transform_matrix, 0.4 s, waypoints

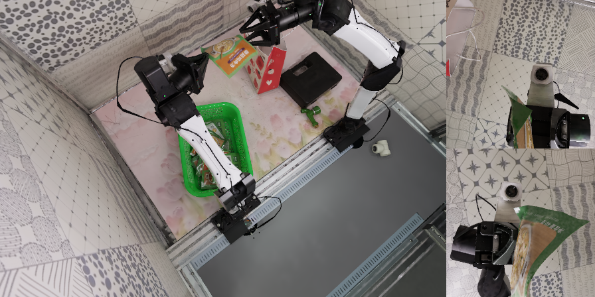R 356 32 473, 29 93 -21, -18 -16 -97, 41. L 376 161 456, 33 -93 -14, 26 -6 96, 1. Camera -15 389 1033, 24 -19 -95, -59 -81 1
right matrix: 0.938 -0.182 0.295 0.356 -0.324 -0.158 0.933 0.032 -0.123 -0.971 -0.207 0.473; gripper: 0.041
left matrix: 0.909 0.257 0.327 0.376 0.352 -0.056 -0.934 0.161 -0.222 0.965 -0.141 0.456; gripper: 0.001

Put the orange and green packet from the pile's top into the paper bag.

right matrix: 0.931 -0.187 0.312 0.361 -0.341 -0.149 0.928 0.042 -0.128 -0.971 -0.203 0.472; gripper: 0.040
left matrix: 0.910 0.262 0.322 0.376 0.344 -0.044 -0.938 0.160 -0.232 0.964 -0.130 0.460; gripper: 0.000
